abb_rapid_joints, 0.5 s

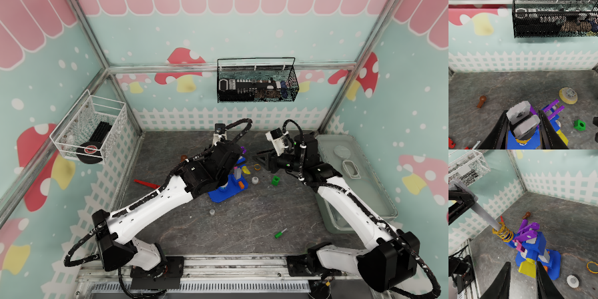R joints 19 73 63 -18 -37 8, 327 -87 291, 48 79 -37, 70 -60 -39, 27. L joints -55 85 87 -34 -46 -24, 332 52 352, 93 -6 -36, -5 -100 2, 31. Camera -115 47 883, 63 -1 -78, -1 -100 0
T_ROB_R: MoveAbsJ [18.5,72.9,62.9,-17.7,-37.2,7.9], vmax, fine, tool0;
T_ROB_R: g_MoveTo 27.1;
T_ROB_L: MoveAbsJ [-55.2,84.6,87.4,-34.4,-46.1,-24.2], vmax, fine, tool0;
T_ROB_L: g_MoveTo 31.1;

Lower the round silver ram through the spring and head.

T_ROB_R: g_MoveTo 27.2;
T_ROB_L: MoveAbsJ [-55.2,84.2,86.0,-33.6,-45.9,-23.8], vmax, fine, tool0;
T_ROB_L: g_MoveTo 18.6;
